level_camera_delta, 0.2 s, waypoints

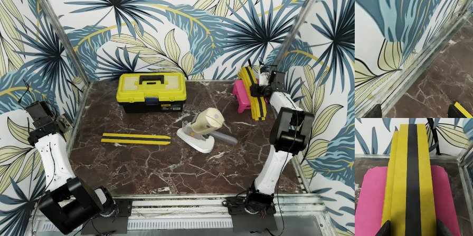R 433 756 709, -4 63 77, 100 0 5, 49. L -488 677 407, -46 72 52, 75 -1 66, 71. Camera 891, 1 83 56, 100 -1 0

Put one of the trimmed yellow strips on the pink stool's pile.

R493497498500497501527 L500500500500500500499
